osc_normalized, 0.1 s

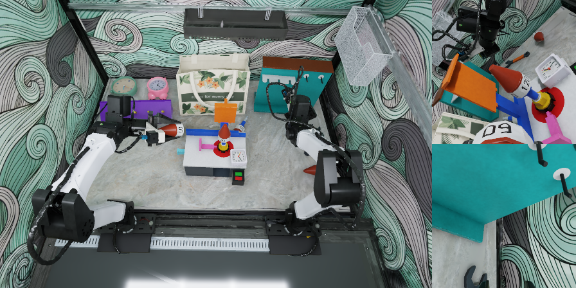R 426 -369 186, 79 -47 -40, -2 -67 75, 27. L 238 116 290, 11 -97 -21, -67 9 -74, 45. Camera -194 -12 931, 51 0 -86, 1 -100 1

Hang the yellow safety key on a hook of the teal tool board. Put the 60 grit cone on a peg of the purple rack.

[0.044, -0.002, -0.014, -0.052, 0.027, 0.004, 1.00, -0.008, -0.006, 0.016, -0.009, -0.028, -0.012, 1.00]
